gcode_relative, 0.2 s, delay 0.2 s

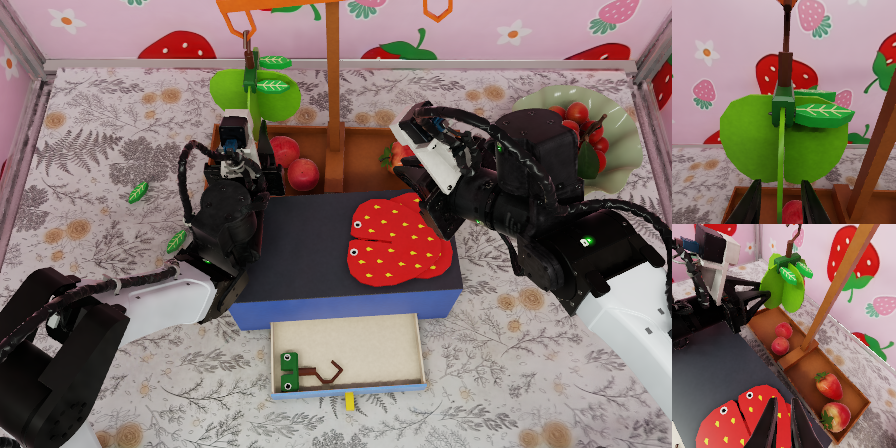R 350 -84 289, 60 62 -50, 76 -63 13, 12. L 468 121 201, 100 -2 -1, -2 -100 0, 30. Camera 5 -6 867, 43 1 -90, 0 -100 -1

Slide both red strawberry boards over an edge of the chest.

T1 G91 G1 X6.2 Y-0.4 Z-12.4 A-6.7 B-0.8 C4.0 S12.1
T2 G91 G1 X-28.7 Y5.0 Z4.9 A2.5 B0.7 C-1.3 S29.6
